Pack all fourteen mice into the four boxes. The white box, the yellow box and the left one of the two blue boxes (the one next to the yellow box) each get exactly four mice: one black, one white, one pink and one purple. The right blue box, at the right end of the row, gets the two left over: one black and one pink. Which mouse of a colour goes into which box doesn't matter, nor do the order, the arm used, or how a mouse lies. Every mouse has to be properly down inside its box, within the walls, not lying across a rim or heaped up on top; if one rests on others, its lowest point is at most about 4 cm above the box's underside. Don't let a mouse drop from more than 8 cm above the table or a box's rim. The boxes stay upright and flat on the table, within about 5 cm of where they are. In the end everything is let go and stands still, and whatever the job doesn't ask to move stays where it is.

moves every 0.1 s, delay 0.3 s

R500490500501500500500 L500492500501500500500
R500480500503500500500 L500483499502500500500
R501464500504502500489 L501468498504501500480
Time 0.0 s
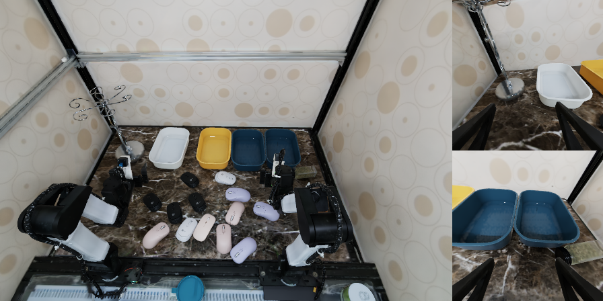C549 R553692390510544589599492493093 L403679391492515598600505508093

R501450500506503500489 L502456498505501500480
R505459494500515501494 L515467493499503500489
R509477484492526502500 L526484487491504499500
R515498470482542507500 L546504475478507499500
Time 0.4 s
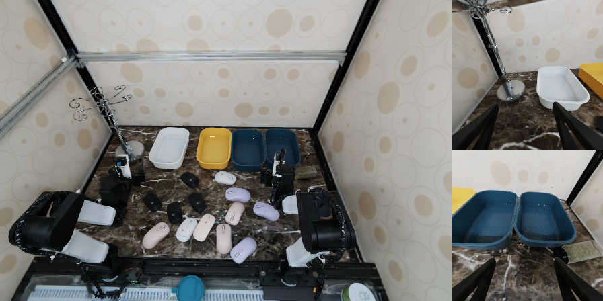C549 R554688390510543590599492492086 L403673390492512599600505508079

R525508459476555510500 L557514467470508498500
R533511450474565513500 L562517460464507500500
R537515442474569515500 L560524455460506502500
R538525435475568516500 L556532451458504506500
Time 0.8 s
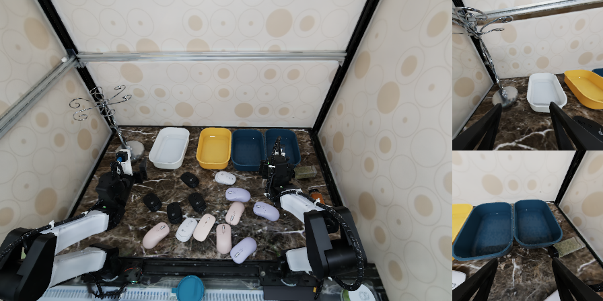C549 R552678388527548583596496472083 L414662384501515599600503498074

R535527429477566517500 L552534448458504508500
R528520437483553513500 L550538448460503510500
R522511448488541509500 L549538448463503510500
R514504463493525505500 L550542448465504511500
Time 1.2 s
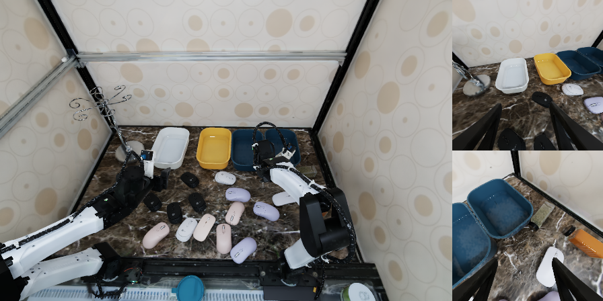C549 R556680379553572545564501423083 L441662371519545587598499479074

R508501475494514502500 L552543448466505511500
R505499484496507500500 L551538451468506510500
R504498489496504499500 L551533454471506509500
R505497491496503498500 L536522463477504506500
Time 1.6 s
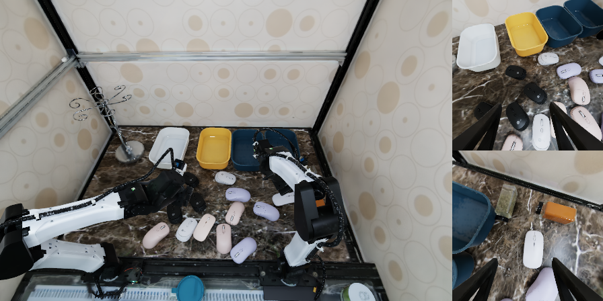C549 R560683368556581517530499405083 L463673355520575563595501468074

R505497492496502498500 L524515472483503505500
R504497494497501498500 L508508482489501503500
R503498496498501498500 L501503489493500503500
R502499498 L499500493496499502500
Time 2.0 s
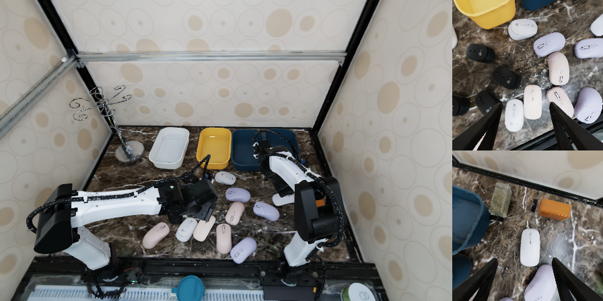C549 R560683366556582514526498404083 L479683342517590539592500460074

R502499499 L499499495498499502500
R502499500 L500499497
R502499501 L500499497
R501499501 L499499498
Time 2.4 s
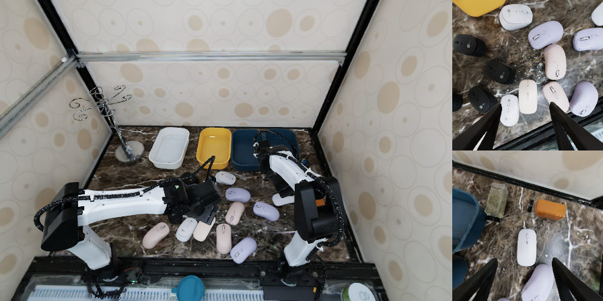C549 R560683365557582511525496403083 L481684340516593533591499460074

hold
hold
hold
hold
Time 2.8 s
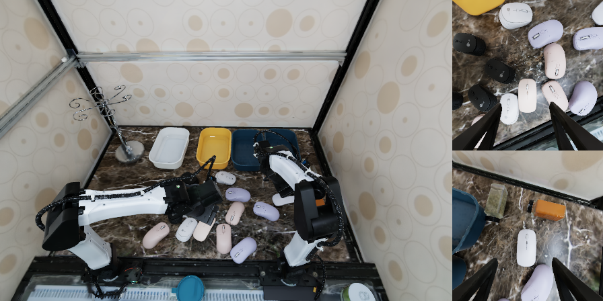C549 R561683365557581511525495403083 L481684339515593533592499460074

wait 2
R500507500 L501507500499501500494
R500514500 L501514499498501500494
R501530499 L501530498496501501500
R501544498500501500500 L499545497495501502500
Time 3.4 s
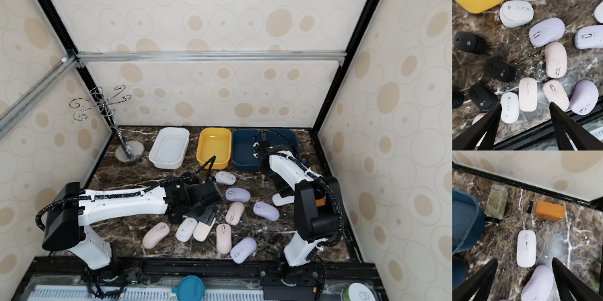C549 R561683365558581511525496403083 L480684339514594532592500460073

R501552499 L497556496493501503500
R500553503502502501500 L498557496493501502500
R500545506504502501500 L502548498495501500500
R499539508505502501500 L502540501497501498500
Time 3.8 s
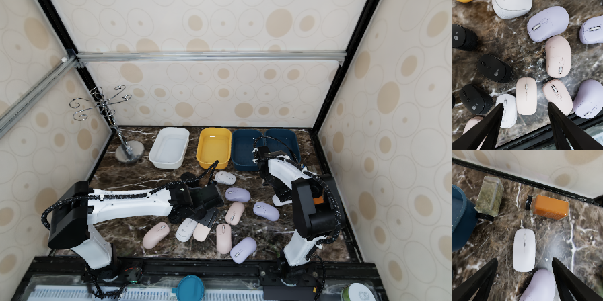C549 R561692363558581509525493403083 L481692338512595529591500460069

R499527507506501501500 L502528503
R500519506505501501500 L500521504
R500510504504500501480 L499513504500500499494
R500506503502500501480 L497509503500500500494
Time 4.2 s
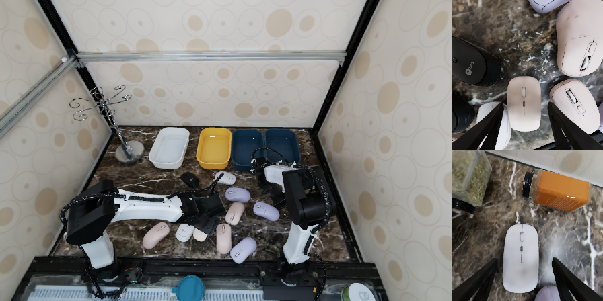C549 R561706363559581508524492403083 L481707336510597523591501459069

R501505500501500500490 L495508502
R501505498 L494507501
R502505497 L494507501
R502505496 L494506501
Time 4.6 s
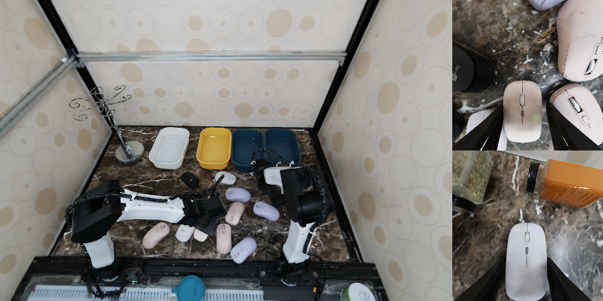C549 R561708365558581511524497403063 L482709336512596524591499459063

R501503497499500500479 L495504500500501501478
R501501498499500500479 L497501500500501500478
R500500499499500500488 L499500500500501500488
R500500499499500500488 L499500499500501500488
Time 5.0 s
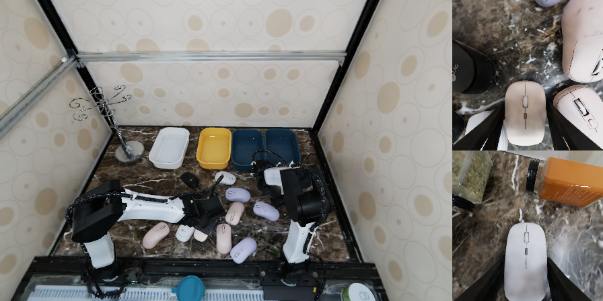C549 R561709365558581511523497403059 L481711337511597523591499459059

R500500499500500500488 L498500499500500500488
L498500499
L498500500
hold
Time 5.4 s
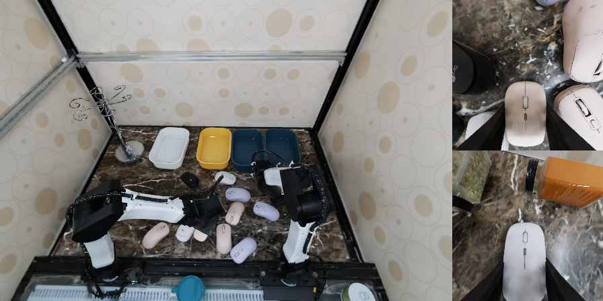C549 R561709364558581511523497403055 L481711337512597523591499459054

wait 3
L499489499
L499479499
R500488500 L498454505
R499475500 L500431511
R490452508500495500490 L497428532504497494490
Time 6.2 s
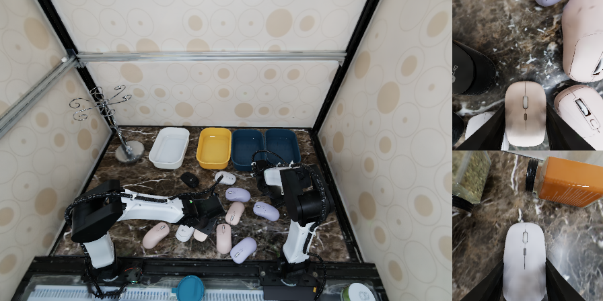C549 R561709364558581511523497403055 L480711337511597523591499459054

R479429520503491501490 L490438548505496492490
R459429539506482501490 L476462564505495494490
R444441546504474500490 L472475575505495494490
R435463549502468498490 L477477582507496492490
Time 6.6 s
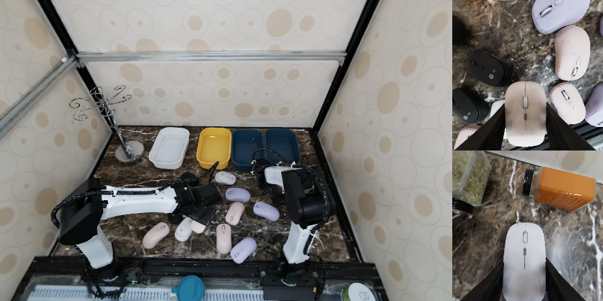C549 R561703365558581510524495403055 L479696343512596524592498462054

R433478553501466497490 L483475586509497490490
R431486557502465498490 L488476590511498489490
R427486564505464500490 L488477591511498489490
R422484568507463503490 L487474592512498489490
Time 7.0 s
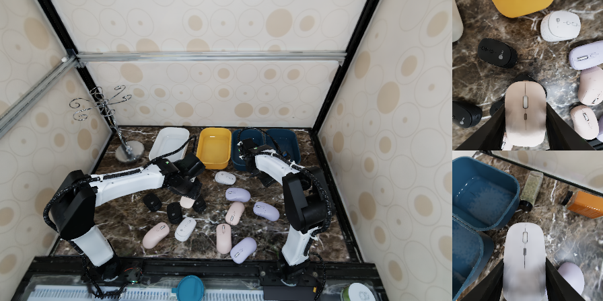C549 R544686380552580531547503412055 L465690366512595527596496474054

R418483571508461504490 L487470594512498489490
R415484571508461505490 L486468594513497490490
R413484571508460506490 L485469594513497490490
R411485570508459507490 L483475591512496491490
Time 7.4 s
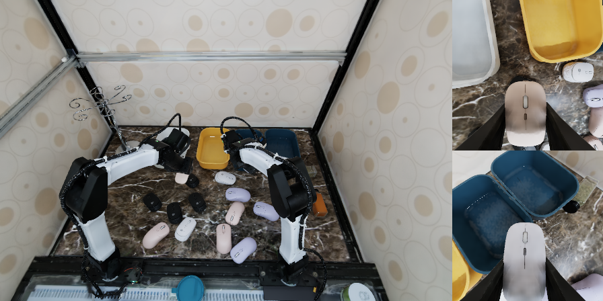C549 R526685397541579546574502432055 L455688394515593534598490483054

R410485568508459508490 L481481589511495492490
R413488563507460508490 L481487583510495493490
R415489558507461508490 L482490578509495493490
R431491542505468507490 L489492558508497494490
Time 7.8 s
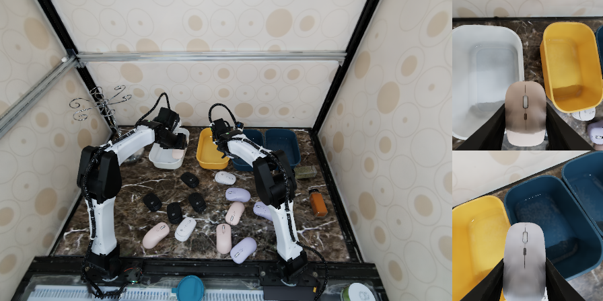C549 R505686419519578560592507461055 L447682424519587545598484490054

R447493526503474505490 L495492541506499495490
R466494509501482503490 L503491519504501497490
R477491501502488503490 L507488511504502497490
R484490498502492503490 L510487505504502497490
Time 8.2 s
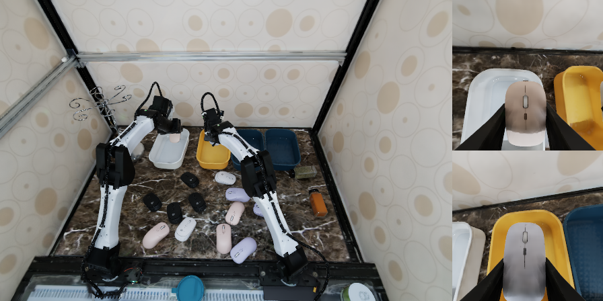C549 R486686438495575566599514491055 L438683448519583553598479497054

R485488500503494504490 L510487506504502498490
R484483502504494505490 L510486506505502498490
R485481503505495505490 L509486507505502498490
R486481504505496505490 L509487507505502498490
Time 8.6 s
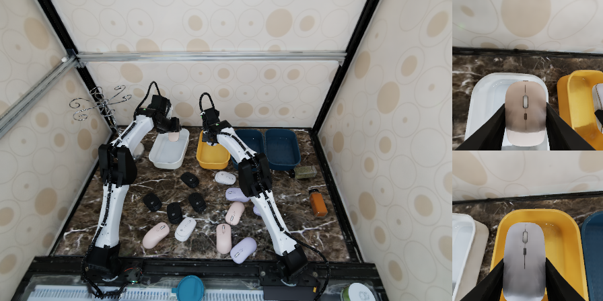C549 R483689439491577563599512499055 L437684450519583552598478498054

R488482504505497504490 L508488507505501498490
R491483504505498504490 L506493505503501499490
R495488504504499503490 L504499502
R499494502 L502500501
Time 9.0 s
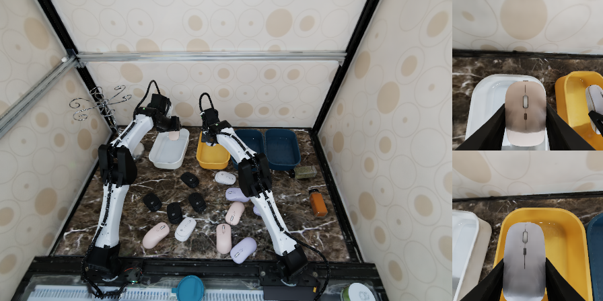C549 R481688439487577562599514502055 L438682451521582553597477497054

R502496500 L500502500
R503498499 L499503500
R503497499 L499503500
R502495500 L499502500
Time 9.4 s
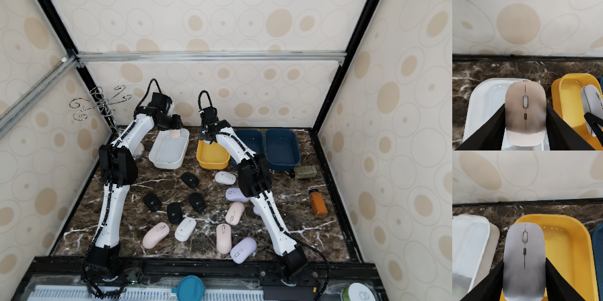C549 R479686440484574565598517505055 L439680451522581555597477495054

R502494500
R502495500
R502497500
R502502500
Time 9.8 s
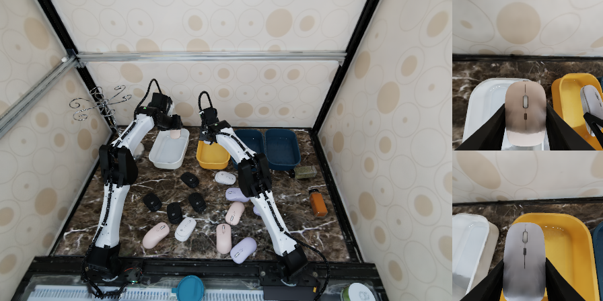C549 R479686440484574565598517505055 L439680451522581555597477495054

R501505500
R502505500
R501505500
R501504500
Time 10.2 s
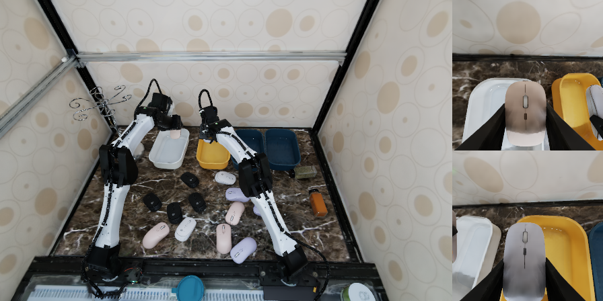C549 R479684440483573566598518505055 L439680451522581555597477495054

R501510502 L499506500499500500490
R500515504 L500513500497501500490
R498529508499500499490 L500528499494502501490
R497541511499499499490 L501540499491503501490
R496555513 L500547496490503501490
R495567513497498498490 L500548494489504501490
R496566509497498498490 L500540493491503501490
R498559507497498499490 L500533494494503500490
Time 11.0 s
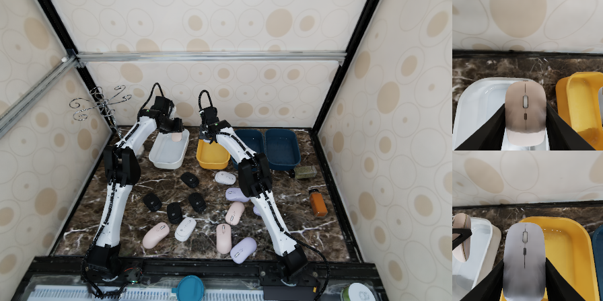C549 R478686441483572567598518506055 L440689453522583551597477495054

R499543505 L500522495497502500490
R499531505 L499514496
R500526504 L500505498
R500525502 L499498500
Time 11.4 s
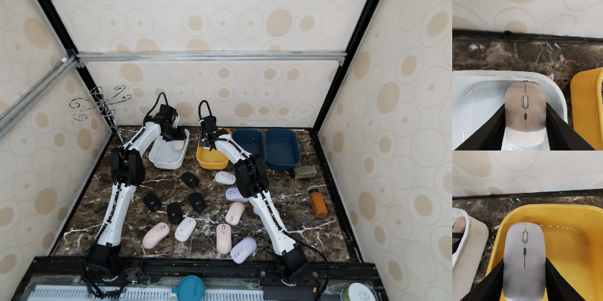C549 R477700443483574565598517506055 L441703451522587543597478495054

R500523501498499499514 L499497498500501500514
R501523500498499498509 L498497497499501500509
R501524500497499498506 L498497497499501500506
R502525499497499498500 L498497496
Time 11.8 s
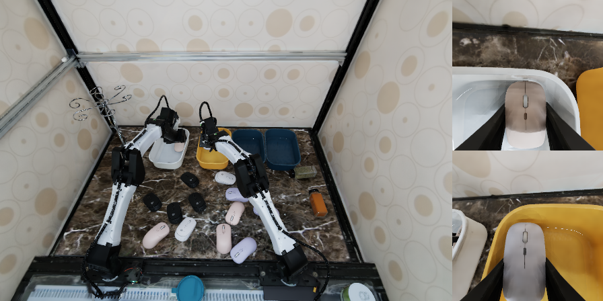C549 R477701444482573566598518507056 L441706451522587543597478495055

R502525498496499498500 L499497496
R502519498497499499500 L499498496
R502517497497500499500 L499496497
R502508495497500499500 L499484497501500500500
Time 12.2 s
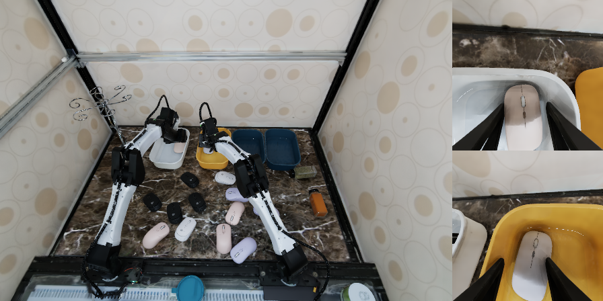C549 R477703444482572567598518507063 L441706451523587543597478494063

R502499493497500498500 L498472498502500499500
R504475488498500498500 L499443496506499499500
R505451483500500498500 L499418495510498499500
R514427467501496498500 L500405479511495500500
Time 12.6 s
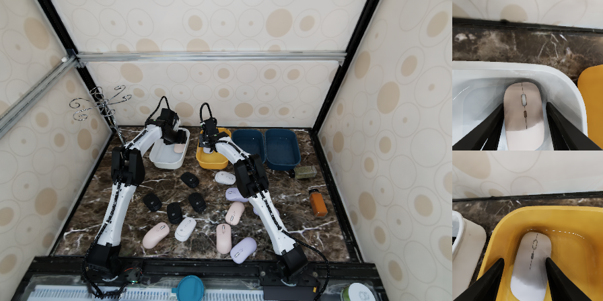C549 R477703445482571568598518508063 L441707450523588541597478494063

R522401456505492499500 L501404464511492501500
R532390445509485500520 L503432441506489503522
R537389441513479502520 L508457431504487505522
R543417438513474502511 L509485425500485506512
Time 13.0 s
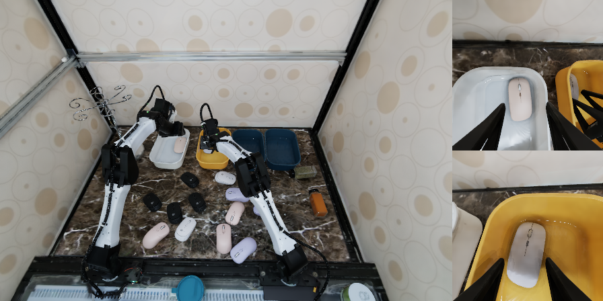C549 R481701438484577562599514508063 L440686445523585547597477493063

R545446438511472500500 L507500425498483506500
R542468436509470499500 L503508427498481506500
R538475433508468498500 L500510427498480506500
R537479432510466498500 L500515426498480506500
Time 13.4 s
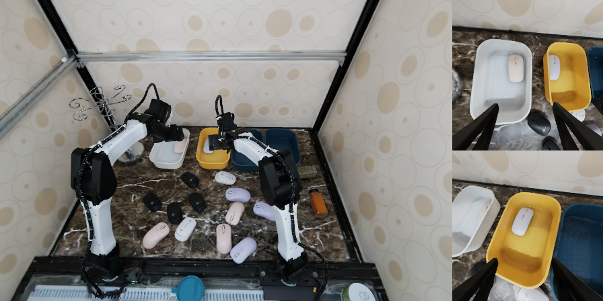C549 R495679417474575560596512526082 L443672419516586548598482500084

R537481431511466499500 L500521425498480505500
R538495428510465498500 L499531423497479505500
R538508426509465498500 L497538421496478506500
R538520423508464497500 L497536426496478506500
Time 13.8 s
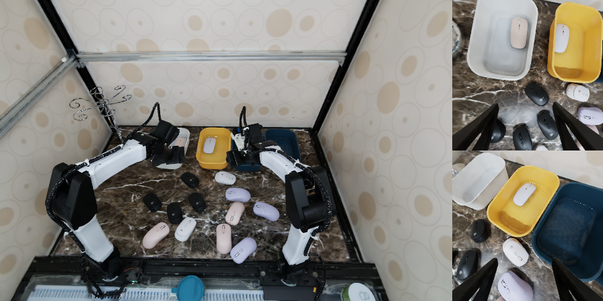C549 R513679396462577552586509550082 L445678391505590543599489512084

R538526422508464497500 L496531430496478505500
R534522425509464498500 L493520450499480504500
R531518429510465499500 L491512465500483504500
R519508444509470500500 L489504484502486503500
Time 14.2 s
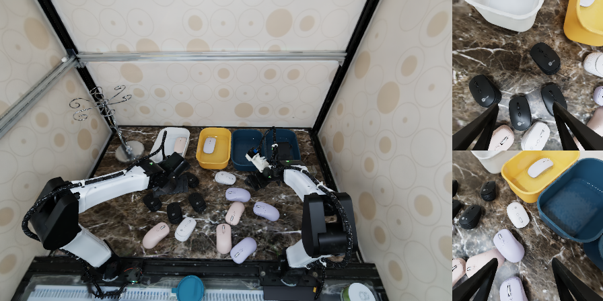C549 R528685377453577543572506569082 L447689367497593536597495522084

R508501456508475501500 L489500495503490504500
R497494471507482502500 L489499499503493504500
R492492480504488503500 L490499500503495505500
R491492486502493503500 L491499500503496505500
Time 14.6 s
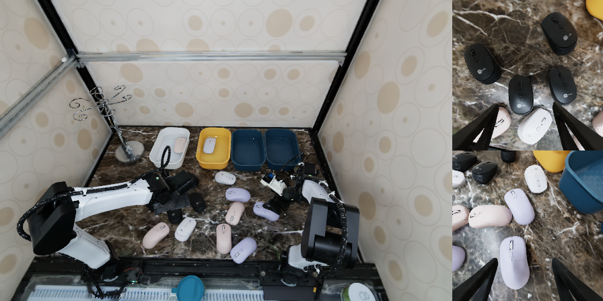C549 R544695357445577532551500586082 L448695353492595532594496534084

R492491489501496503500 L491499500503497505500
R492491491501497503500 L492500500502498504500
R492491491500498504500 L494500500501498503500
R493492493500499503500 L497500500
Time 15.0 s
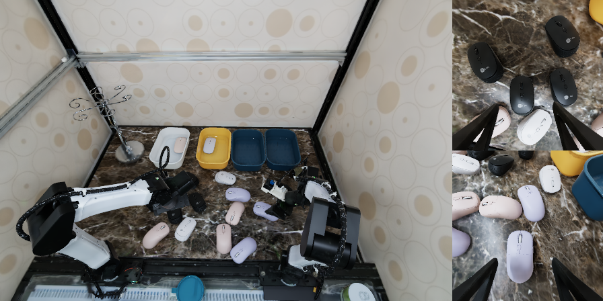C549 R544696354442576529540496592082 L447694353491594533593496538084

R495494494
R497497496
R499499498
hold
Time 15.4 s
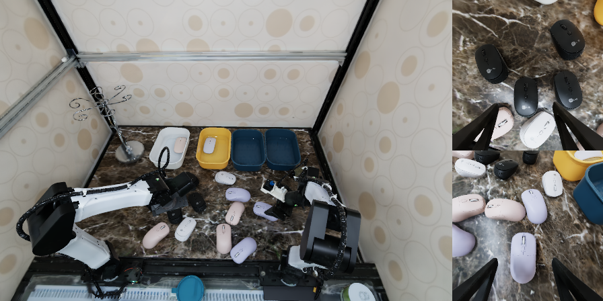C549 R542694352440575528538496592082 L446694353487593534592498540084

hold
hold
hold
hold
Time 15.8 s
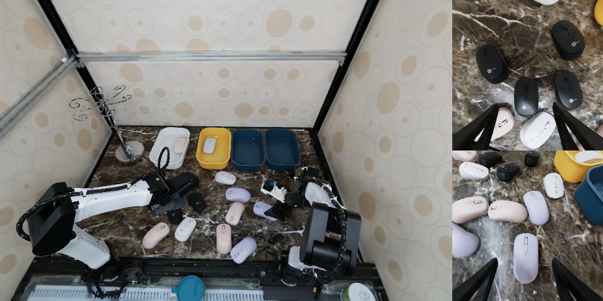C549 R542693351439574528538497592082 L445694353487593534592498540084

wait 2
R500507501 L501506499
R500513502 L501512499
R499526502 L502526497500499500500
R499536505 L501539496
R500538506 L501542497500497500500
R501533509503501499500 L502536500501497499500
R502522512505500499500 L505524504502498497500
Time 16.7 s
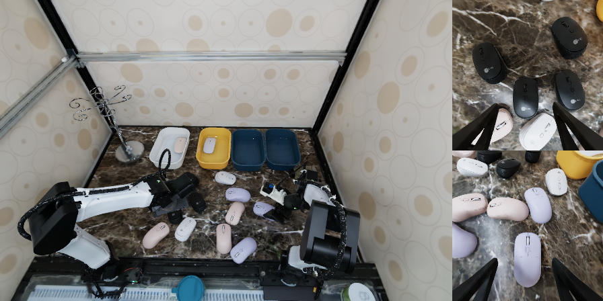C549 R541698350439575527538498592082 L446698352487593534592499539084

R502515512505500499500 L505517504503499497500
R501508510504500499482 L503510503502499498482
R501504507503500499482 L501507502501499499482
R500503505502500500490 L499505501501499500490
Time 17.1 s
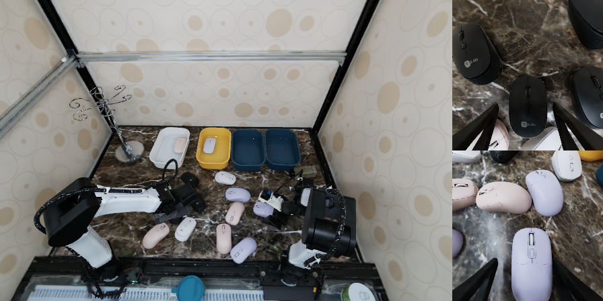C549 R541708350439575526539500592082 L446709351485593532591500541084

R499502503 L498505500
R499502502 L498505500
R499502501 L497505499
R499502501499500500478 L497504499500499501478
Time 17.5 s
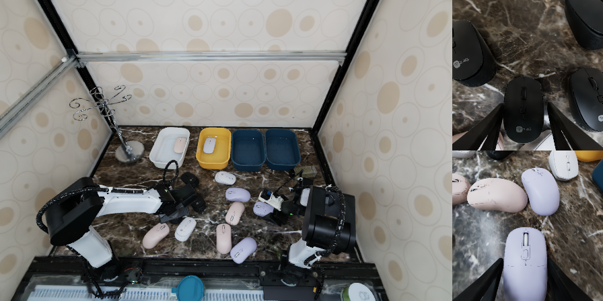C549 R542709351440574529539496592065 L447709352487593534591498541067

R499501501499500500478 L497501499500499501478
R499500501500500500487 L499500500500500500487
R500500500500500500487 L499500500500500500487
R500500500500500500487 L499500500500500500487
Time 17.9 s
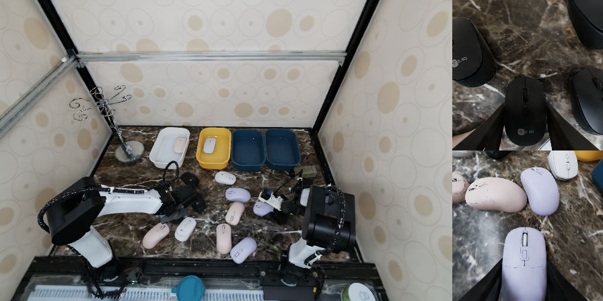C549 R542709352440574529539496592058 L446710352487593534591498541059

hold
R500490500 L499489501
R500480500 L499479501
R494457510500504500490 L496454514500502501490
R489436522502508501490 L495431528501504501490
R478435543503518502490 L491429554502508502490
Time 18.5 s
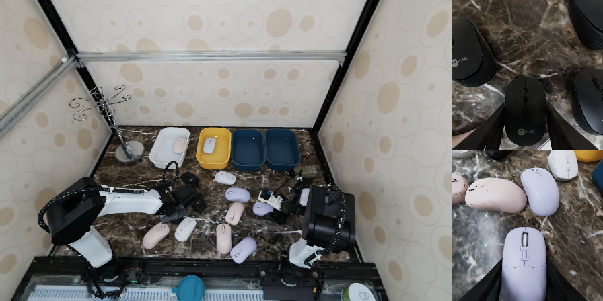C549 R541709351439574528539497592058 L446710352486593533591499542059

R472446555501526503490 L481441568501513505490
R466466566499534504490 L474464576498517510490
R469474581501540504490 L475478579497520511490
R471476594505544503490 L481486583497523510490
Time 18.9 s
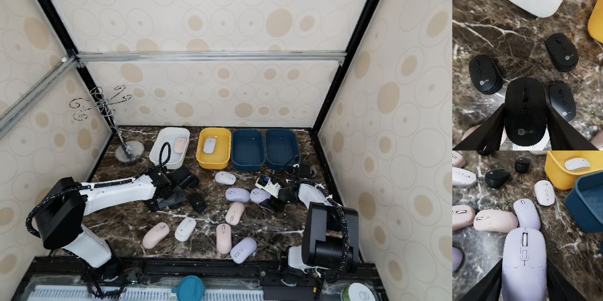C549 R535693360440572535544493590058 L445693364488592537591496541059

R473474602509547503490 L485485585499524508490
R473470605513548502490 L487484589501524506490
R473467606515548502490 L488484591502524505490
R474466605516547502490 L487488592503524505490
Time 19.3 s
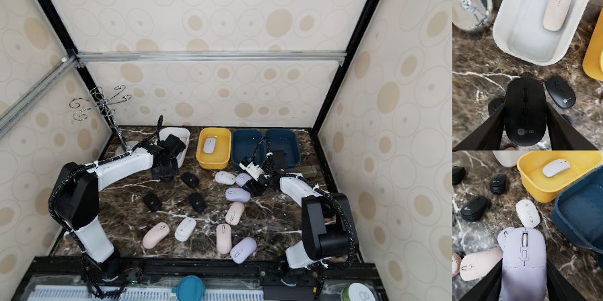C549 R521690377451575544567500575057 L435687389481591537595507532059

R476466602516547502490 L486491591503523505490
R477468598516546501490 L486495585502522505490
R478472593515546500490 L487497579502521505490
R483479583512544499490 L492498558501518503490
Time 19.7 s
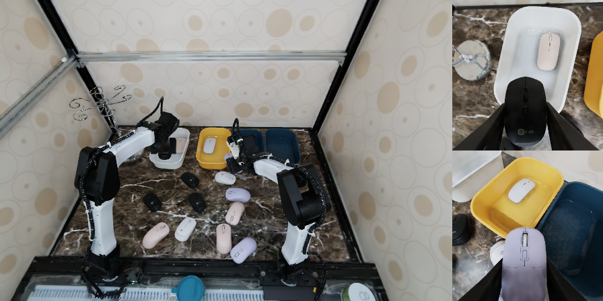C549 R507688404473574562589495545057 L430685419481589542598513516059

R487485573510541498490 L495498538500515502490
R499491551507534497490 L500498516498512501490
R508494533505527496490 L503495506499509499490
R517495512502519495490 L504495502499506498490
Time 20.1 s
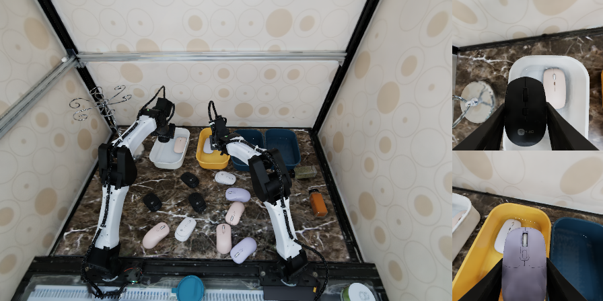C549 R492685433497567575599493510057 L425686444482586547598519502059

R519491505503514495490 L504493503501504498490
R517488501503510495490 L503492505502504497490
R513484504505507497490 L503492506502504497490
R509482507507506498490 L503492506503503497490
